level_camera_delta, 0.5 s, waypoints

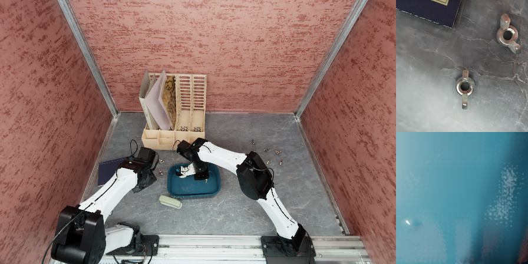R 24 870 426, 12 99 2, -9 -1 100, 14. L -239 815 369, -19 95 26, 82 1 57, 34. Camera 896, 0 78 63, 100 0 0

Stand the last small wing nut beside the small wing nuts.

R497444497503515502506 L500500500500500500501
